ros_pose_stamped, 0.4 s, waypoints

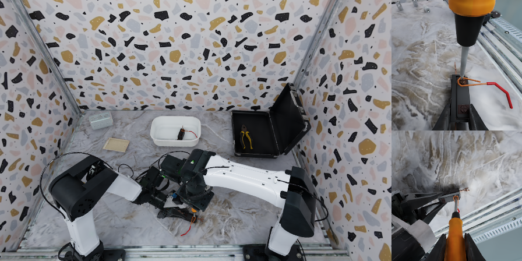R 137 -36 153, 0 -1 -100, -57 -82 1, 20. L 150 1 28, -32 -83 -46, -94 35 3, 23. Camera -145 -12 855, 66 -4 -75, -3 -100 3
right_pose: {position: {x: 0.1366, y: -0.0362, z: 0.1527}, orientation: {x: 0.954, y: -0.298, z: 0.001, w: 0.007}}
right_gripper: {position: 0.0204}
left_pose: {position: {x: 0.1496, y: 0.0010, z: 0.0285}, orientation: {x: 0.492, y: -0.698, z: 0.287, w: 0.433}}
left_gripper: {position: 0.0232}

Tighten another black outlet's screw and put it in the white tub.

right_pose: {position: {x: 0.1369, y: -0.0351, z: 0.1522}, orientation: {x: 0.958, y: -0.287, z: 0.002, w: 0.005}}
right_gripper: {position: 0.0000}
left_gripper: {position: 0.0000}
